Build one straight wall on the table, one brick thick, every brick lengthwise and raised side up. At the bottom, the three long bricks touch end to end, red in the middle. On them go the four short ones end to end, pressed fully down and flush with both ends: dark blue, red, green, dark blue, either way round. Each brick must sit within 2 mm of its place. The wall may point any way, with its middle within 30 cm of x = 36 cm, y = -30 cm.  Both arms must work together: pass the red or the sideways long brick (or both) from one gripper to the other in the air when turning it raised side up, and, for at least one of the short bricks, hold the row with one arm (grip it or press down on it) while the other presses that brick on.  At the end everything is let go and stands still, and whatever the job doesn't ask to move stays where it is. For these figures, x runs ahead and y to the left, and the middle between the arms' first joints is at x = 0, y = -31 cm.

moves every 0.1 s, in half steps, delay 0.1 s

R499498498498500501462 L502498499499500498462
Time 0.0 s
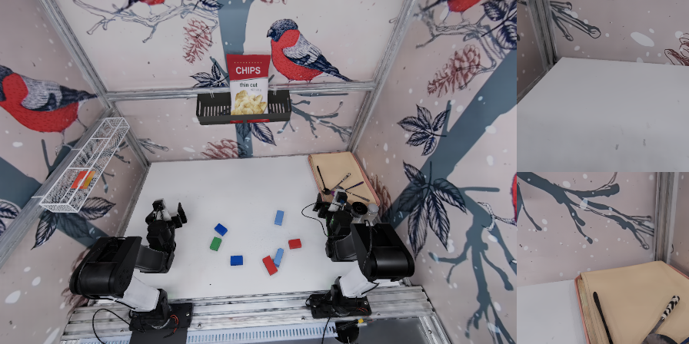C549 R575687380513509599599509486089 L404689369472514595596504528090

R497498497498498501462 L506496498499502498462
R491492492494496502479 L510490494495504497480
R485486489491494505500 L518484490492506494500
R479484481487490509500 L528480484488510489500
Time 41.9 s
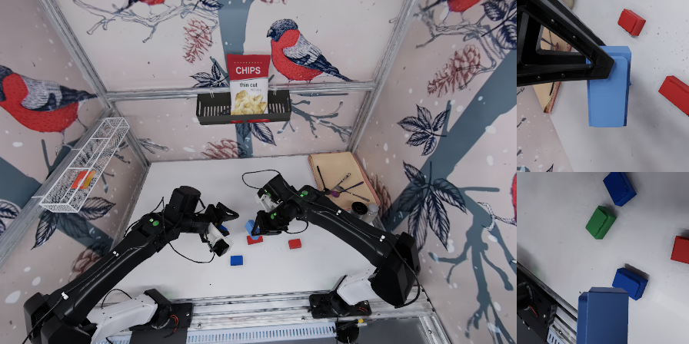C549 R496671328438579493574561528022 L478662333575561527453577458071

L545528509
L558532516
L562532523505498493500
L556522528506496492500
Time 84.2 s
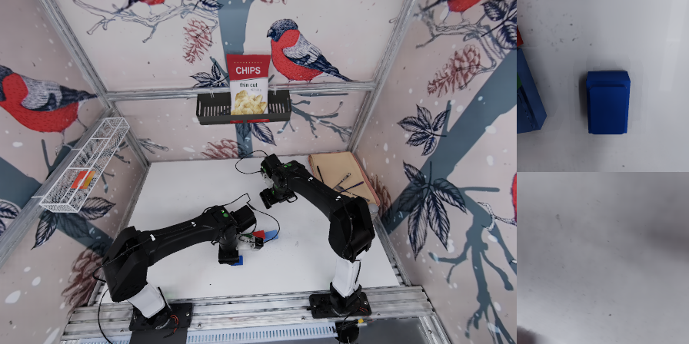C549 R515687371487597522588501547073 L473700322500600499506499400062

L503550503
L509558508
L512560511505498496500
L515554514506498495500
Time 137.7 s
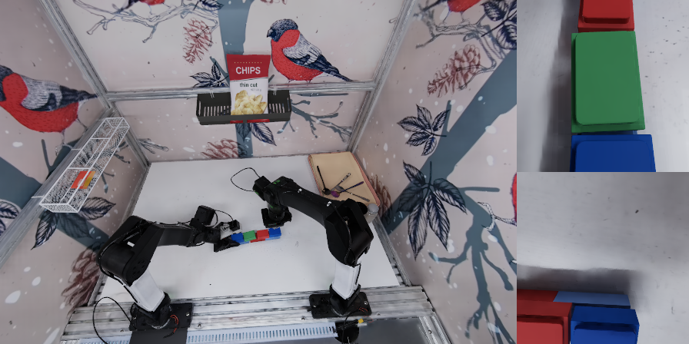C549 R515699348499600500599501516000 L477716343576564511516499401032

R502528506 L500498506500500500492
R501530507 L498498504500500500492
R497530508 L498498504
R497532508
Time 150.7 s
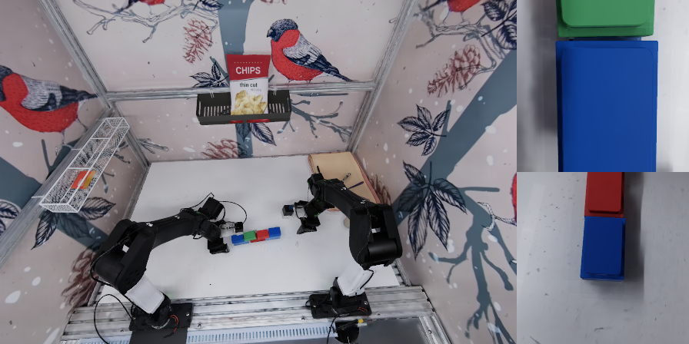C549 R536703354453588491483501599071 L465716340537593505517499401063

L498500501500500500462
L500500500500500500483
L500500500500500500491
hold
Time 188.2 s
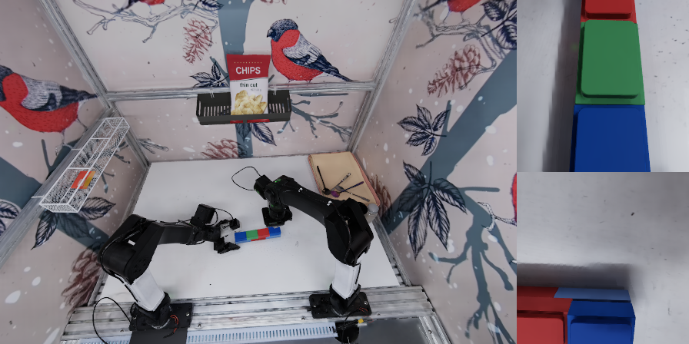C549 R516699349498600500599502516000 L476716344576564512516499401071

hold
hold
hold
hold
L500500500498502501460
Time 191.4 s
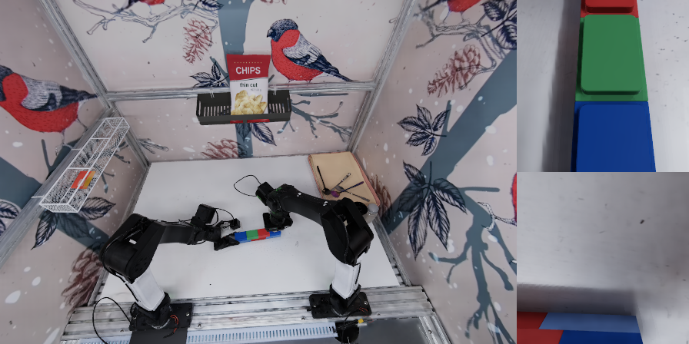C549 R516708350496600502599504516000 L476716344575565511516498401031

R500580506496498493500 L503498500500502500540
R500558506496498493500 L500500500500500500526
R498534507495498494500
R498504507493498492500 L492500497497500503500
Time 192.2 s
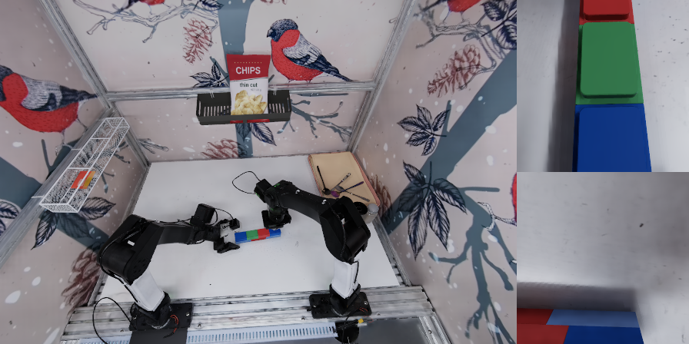C549 R515704351497600501599503516000 L476715344575565512515501401071

R468400488498498494500 L437452488491496521500
R461410476496498493500 L431442478489496528500
R461426470492500491500 L426440469486498533500
R475458471490502488500 L431456459480498535500
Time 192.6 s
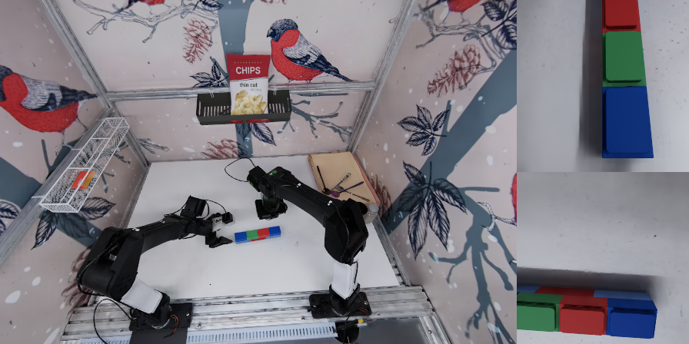C549 R509689352494600504598505518000 L470705346573567515516504401071

R486478475490504488500 L434470454478498535500
R497494481492504488500 L443498452476498531500
R501500489495504491500 L451514455478498527500
R500504494496502493500 L463518466483498520500
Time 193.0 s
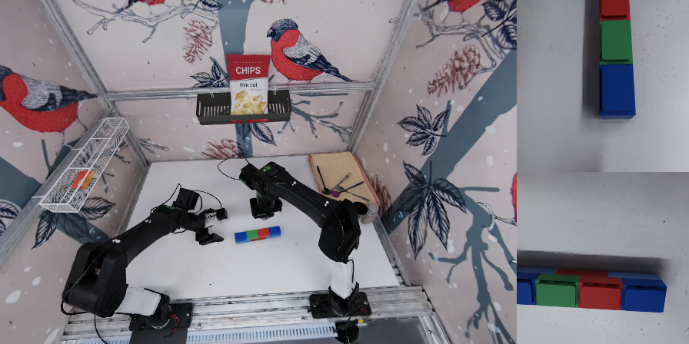C549 R505682349497600501598503518000 L462695343564576512516503401071

R499504498498502494500 L473516478489498515500
R496504501 L480510489492498512500
R494504502 L482506492495498510500
R496504501 L485506495495496510500
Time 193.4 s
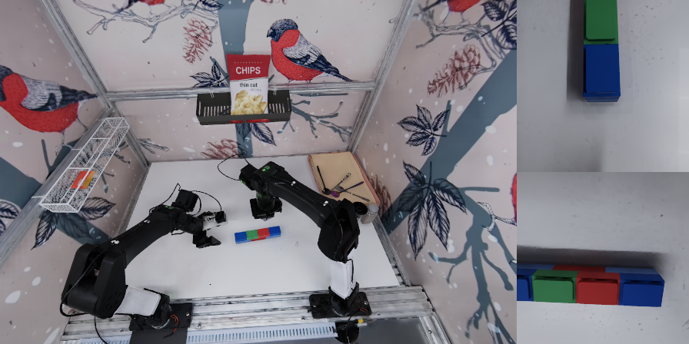C549 R505682348498600499598502517000 L460696340561578509515500401071

L485506495495496507500
L487504498495496507500
L492502499
hold
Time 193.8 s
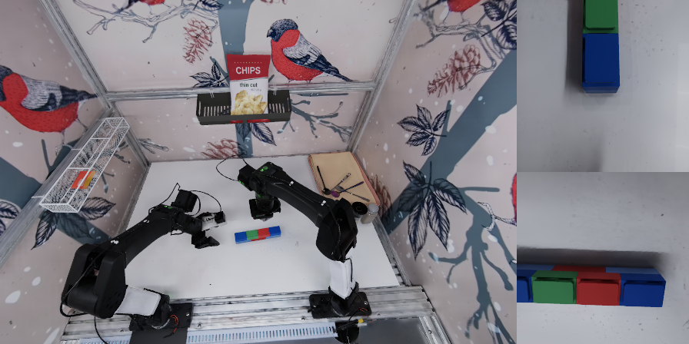C549 R505683348499600499599501517000 L458697340559580509516499401071

hold
hold
hold
hold
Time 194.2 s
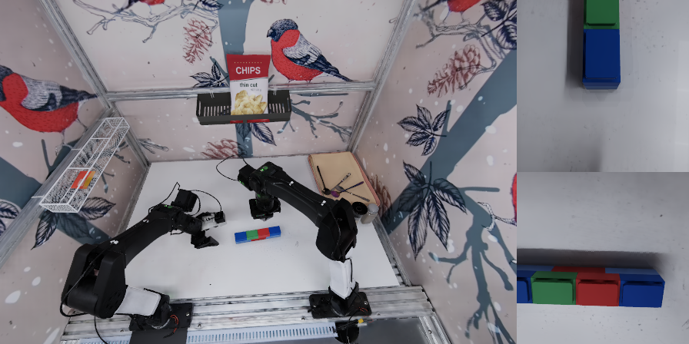C549 R505683348499600500599501517000 L458697340558581509517499401071

R500500500500500500540
R500500500500500500540
R500500500501500502540
R500500500501500502533
R500500500500500500526
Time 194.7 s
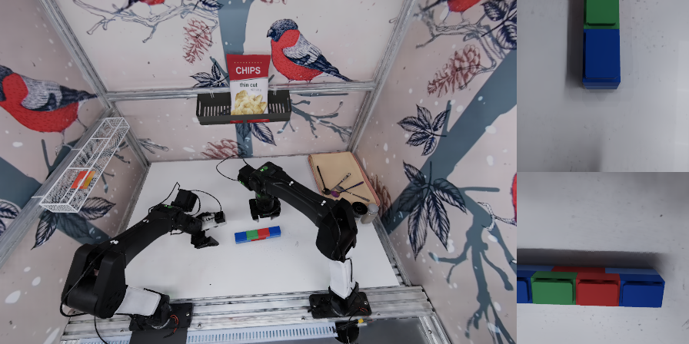C549 R505683348500600500599501517053 L458697340558581509517499401071

R500500500500500500510
hold
hold
hold
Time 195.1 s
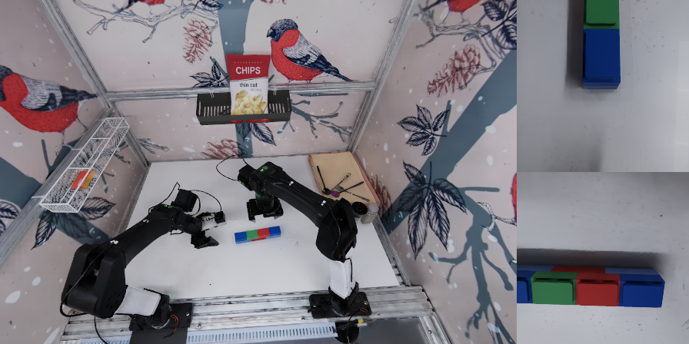C549 R505683348500600500599501517071 L458697340558581509517499401071

hold
hold
hold
hold
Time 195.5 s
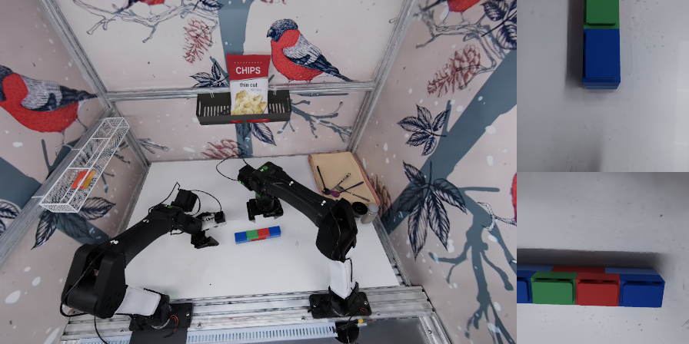C549 R505683348500600500599501517071 L458697340558581509517499401071

hold
hold
hold
hold
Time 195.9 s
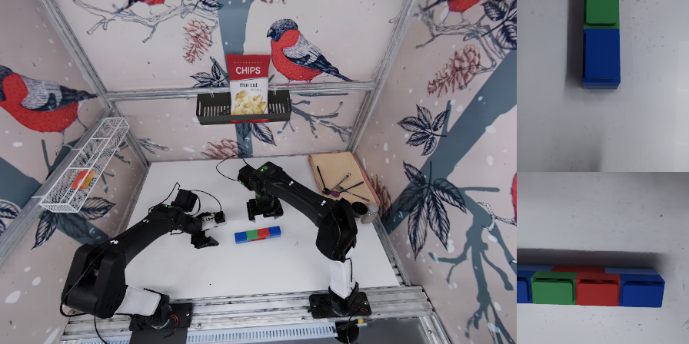C549 R505683348500600500599501517071 L458697340558581509517499401071

hold
hold
hold
hold
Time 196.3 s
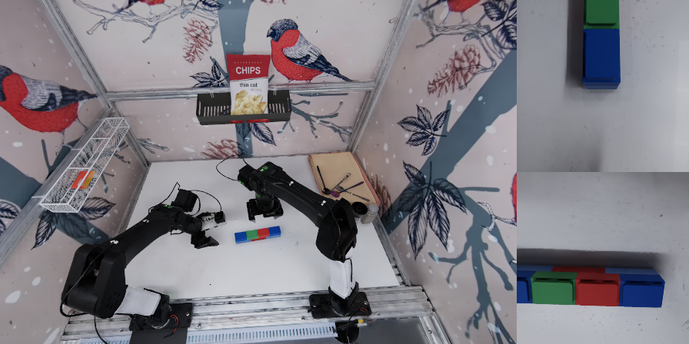C549 R505683348500600500599501517071 L458697340558581509517499401071

done
